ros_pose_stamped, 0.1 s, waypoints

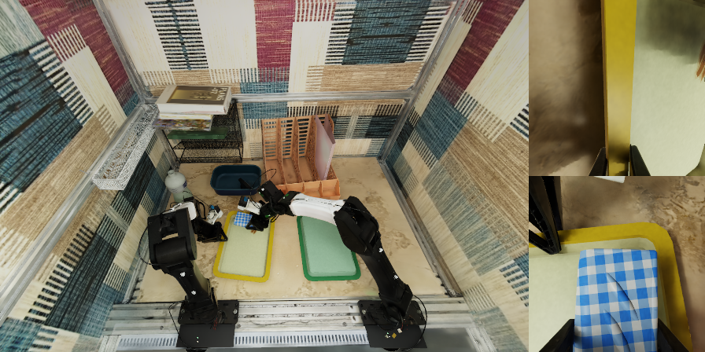R 324 179 55, 4 69 -73, 98 -17 -11, 59. L 258 291 24, 4 -51 -86, -10 -86 50, 15. Camera -160 91 882, 66 3 -75, 1 -100 -3
right_pose: {position: {x: 0.3240, y: 0.1786, z: 0.0547}, orientation: {x: -0.722, y: -0.584, z: -0.248, w: 0.276}}
right_gripper: {position: 0.0593}
left_pose: {position: {x: 0.2576, y: 0.2908, z: 0.0240}, orientation: {x: 0.964, y: -0.041, z: 0.033, w: 0.261}}
left_gripper: {position: 0.0153}

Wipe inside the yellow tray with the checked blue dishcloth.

right_pose: {position: {x: 0.2835, y: 0.1867, z: 0.0128}, orientation: {x: -0.730, y: -0.587, z: -0.220, w: 0.273}}
right_gripper: {position: 0.0185}
left_pose: {position: {x: 0.2576, y: 0.2915, z: 0.0235}, orientation: {x: 0.964, y: -0.042, z: 0.031, w: 0.261}}
left_gripper: {position: 0.0000}
